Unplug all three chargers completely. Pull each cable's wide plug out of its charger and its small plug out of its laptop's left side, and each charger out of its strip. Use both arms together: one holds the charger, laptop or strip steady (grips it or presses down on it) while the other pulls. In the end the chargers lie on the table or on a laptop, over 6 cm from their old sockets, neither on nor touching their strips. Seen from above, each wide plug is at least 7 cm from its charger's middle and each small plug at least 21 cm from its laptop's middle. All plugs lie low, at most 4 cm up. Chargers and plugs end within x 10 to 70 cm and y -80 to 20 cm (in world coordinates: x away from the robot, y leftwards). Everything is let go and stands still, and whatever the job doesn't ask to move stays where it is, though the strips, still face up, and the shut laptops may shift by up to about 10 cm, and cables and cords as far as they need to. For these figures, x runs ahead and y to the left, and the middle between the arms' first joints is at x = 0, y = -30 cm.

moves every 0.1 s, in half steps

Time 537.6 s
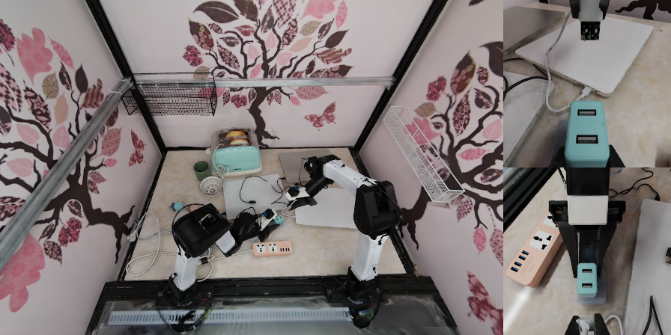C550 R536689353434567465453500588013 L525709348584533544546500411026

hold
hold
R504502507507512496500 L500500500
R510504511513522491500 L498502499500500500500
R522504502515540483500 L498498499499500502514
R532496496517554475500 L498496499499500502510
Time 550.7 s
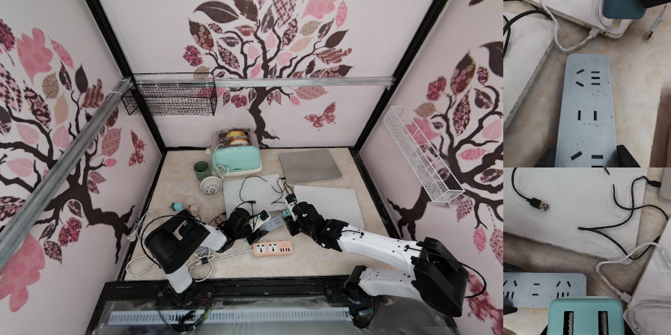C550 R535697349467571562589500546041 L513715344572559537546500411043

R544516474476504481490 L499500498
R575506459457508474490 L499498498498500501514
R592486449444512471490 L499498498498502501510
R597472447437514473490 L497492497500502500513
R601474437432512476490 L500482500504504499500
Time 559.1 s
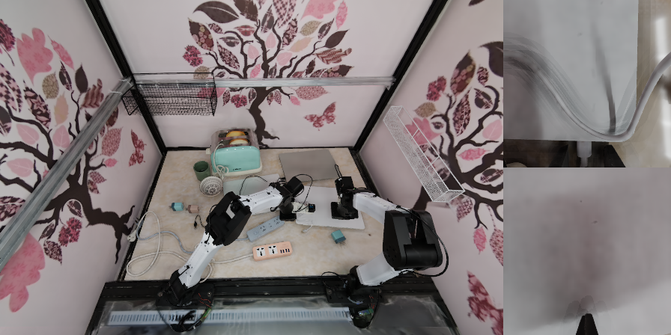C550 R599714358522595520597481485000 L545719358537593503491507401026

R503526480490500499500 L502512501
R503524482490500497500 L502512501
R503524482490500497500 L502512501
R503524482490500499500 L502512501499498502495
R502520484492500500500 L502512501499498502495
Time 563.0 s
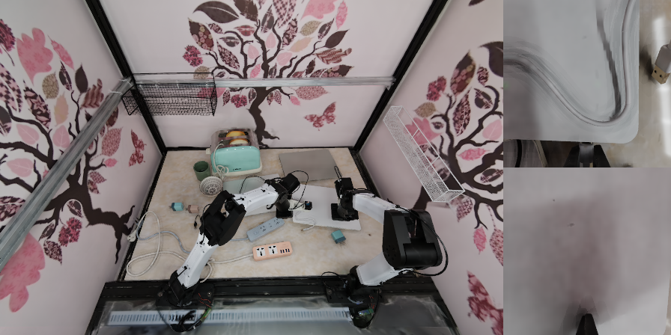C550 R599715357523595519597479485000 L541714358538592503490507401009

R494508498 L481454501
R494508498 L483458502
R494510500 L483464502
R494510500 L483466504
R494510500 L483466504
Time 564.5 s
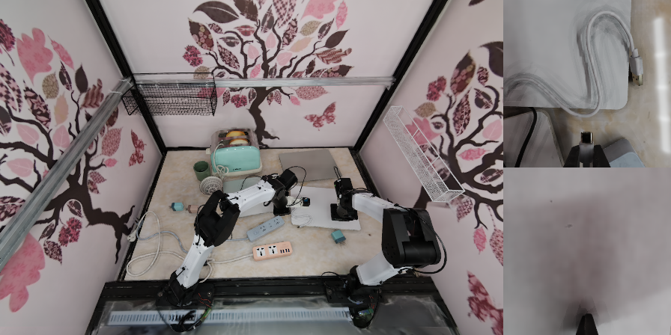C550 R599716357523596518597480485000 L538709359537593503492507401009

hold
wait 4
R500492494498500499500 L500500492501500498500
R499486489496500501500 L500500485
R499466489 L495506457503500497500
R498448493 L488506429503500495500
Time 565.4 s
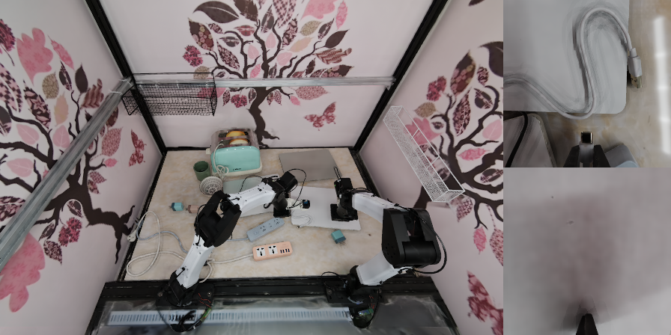C550 R599716356522596516597480486000 L537712356537593503491507401009

R498440499502500501500 L482500409503500495500
R501438511508500500500 L488486412506498491500
R502452509506500500500 L487502432503496495500
R500466506 L487518455503494495500
R501474504 L489526479502494499500
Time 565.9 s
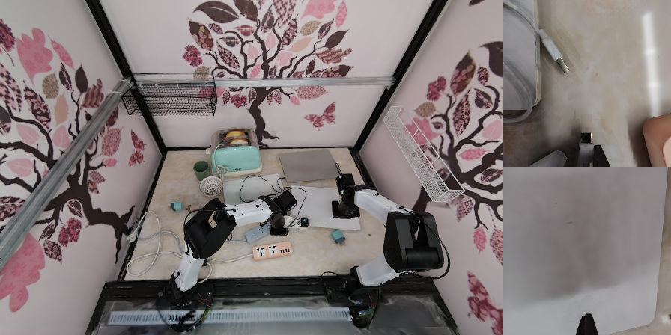C550 R598710356521596516597481486000 L534717340537593502490506401009

R501476504 L488522491502494499500
R501476504 L493508496
R500476506506500500500 L491504496
R500478506506500500500 L489502495
R501484504 L487502495
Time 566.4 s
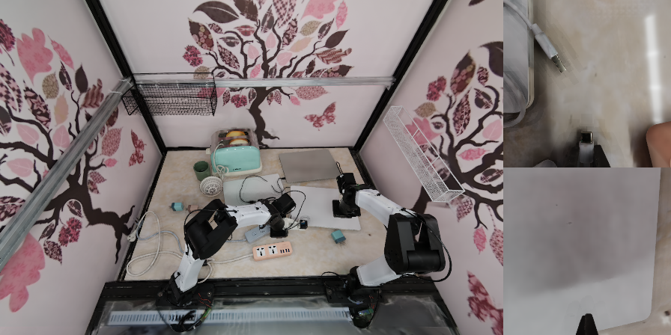C550 R598708357521596518597481486000 L534719340538592504491508401009

R501492504 L487502493
L489498495
L491496496
L493496496
L495496497
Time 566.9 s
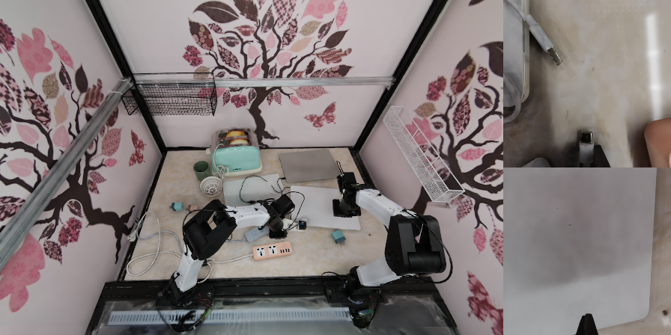C550 R598707357521596518597481485000 L533719339538592504492508401009

L497496497
L497498497
hold
hold
hold
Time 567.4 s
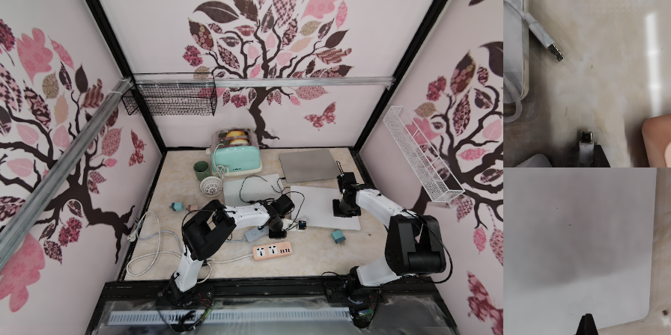C550 R598707357521596518597481485000 L533719339538593504492508401009

hold
hold
L500500500498502501517
L499500498498502501517
R493498502 L495488497497502503510
R486496507498500499500 L493474496
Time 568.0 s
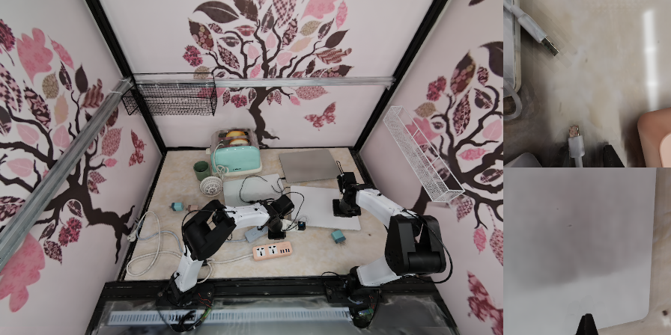C550 R598707357521596519597481485000 L531719338535594502492506400025

R465490522496500499500 L476440496497500503500
R446488532492500498500 L463406501497500503500
R421486550490502497500 L432380515
R408486559490504499500 L405370533
R397492570488500505500 L374392542499498498500
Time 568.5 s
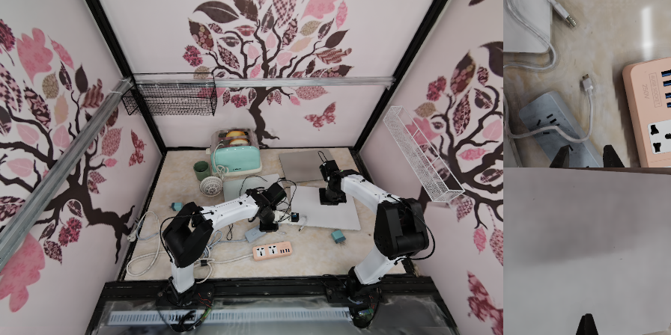C550 R583702371520596520598482490000 L519700341534594504495506400025

R395498572487498509500 L363414541497498497500
R393512569483490516500 L356450537494496498500
R390522565477484523500 L351480532492494500500
R393534555472478530500 L348510527487490501500
R392540549469472533500 L353520526488488499500
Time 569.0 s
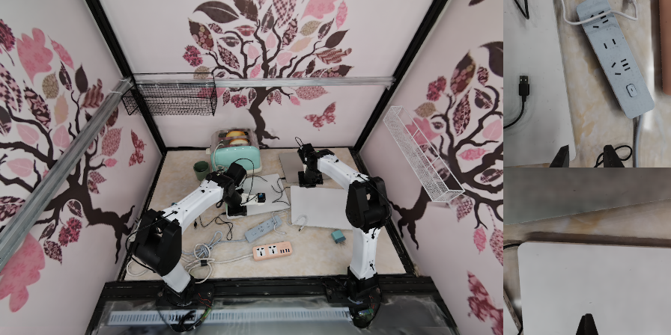C550 R562703391506598517600493500000 L488691352533594507508505400025

R389542552472468536500 L358522529490488497500
R383540561476464537500 L361520534495488497500
R403550541480468530500 L376528538499490496500
R423562517481474524500 L393542538499492496500
R454572486482482514500 L442572531499498496500
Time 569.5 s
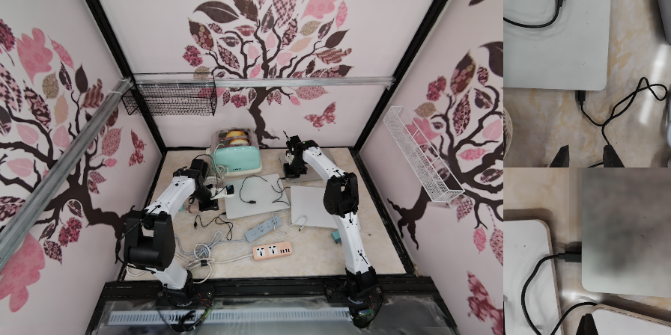C550 R545710406487599510598511517000 L459696359530595511524503403025

R468572488487488511500 L485596527500502494500
R479564484490494506500 L511590513498506493500
R484562481491496504500 L519570507498506493500
R490562477487496501500 L520538511500504494500
R494560474484496500500 L518522511500504494500
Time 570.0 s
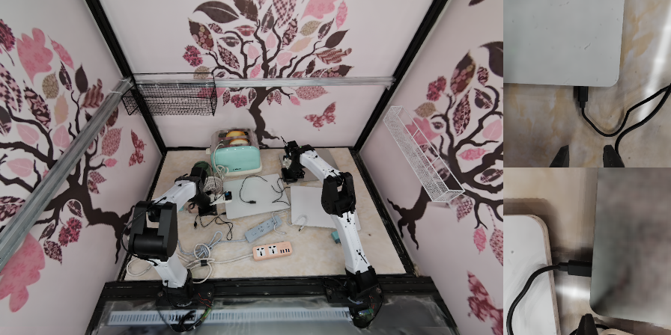C550 R543717405485599507597513519000 L458708360530595508523501403025

R493548478485496500500 L514516508500502494500
R493540478487498501500 L511514505498502493500
R488526482491498502500 L512514503498502493500
R484518483493498502500 L512514501495502495500
R456516478492496506500 L510514501495502495500
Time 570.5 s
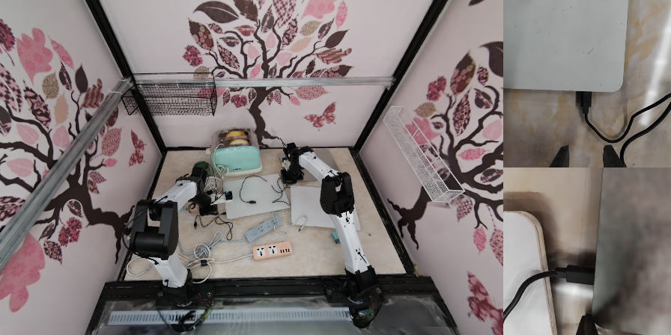C550 R542720404485599505597514519000 L459709360531595508523501403025

R431514472493492513500 L508508500
R411510469491490518500 L504502501
R403510467490490522500 L501496502
R413512469490494522500 L499498502
R410512466490494522500 L499498502
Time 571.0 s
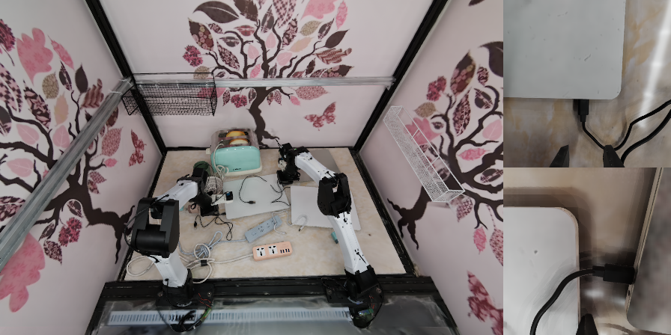C550 R537719403485599505597514521000 L459710360533594507522499403025

R412512467490492522500
R415512468490492522500
R461502475491498510500
R508492484490504497500
R513464489494502500500
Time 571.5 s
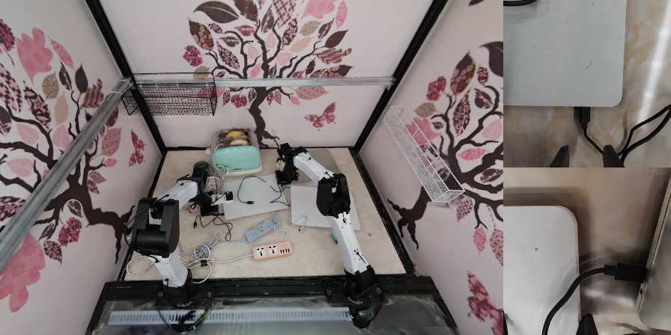C550 R535718402484599505597514521000 L459710360533594507522499403025

R517440498498502501500
R499434489515492500500 L499498504
R483432479530484497500 L499498504
R466442441539474492500
R444442430552466489500
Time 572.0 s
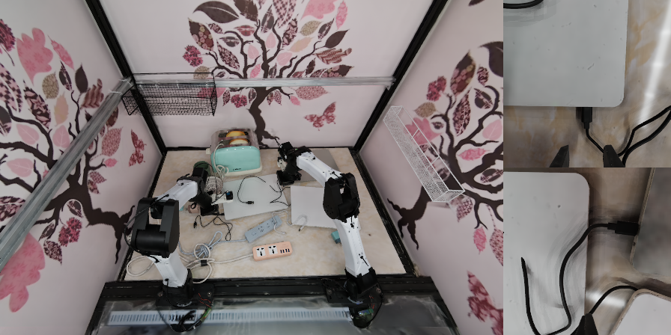C550 R535709394487599512596509528000 L459710361533594507522500403025

R434452411554460483500
R442464406551460480500
R460482422542466474500
R475494436535472470500
R495520462519484459500
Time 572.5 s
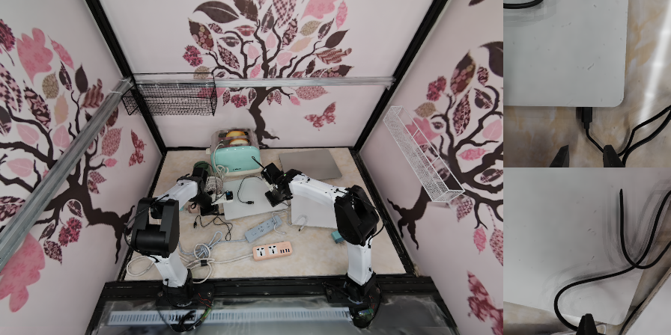C550 R524705373497595531584486552000 L459710361533594507522500403025

R515540475504494452500
R517546496499502456500
R515554506495506462500
R518538503496508474500
R517522498498506483500
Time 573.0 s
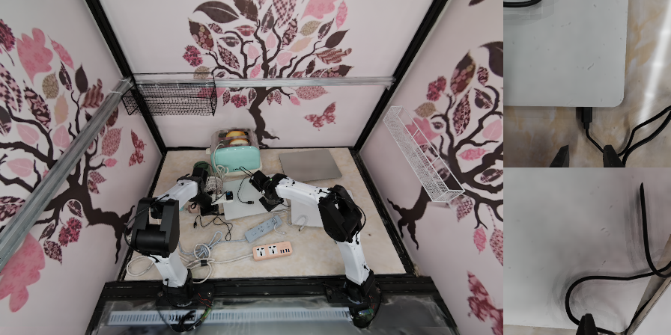C550 R523711373513594532579470554000 L459710361533594507522500403025

R518514494499504489500
R516512496500504492500
R514512495500504492500
R512512495500504492500
R512512495498504493500
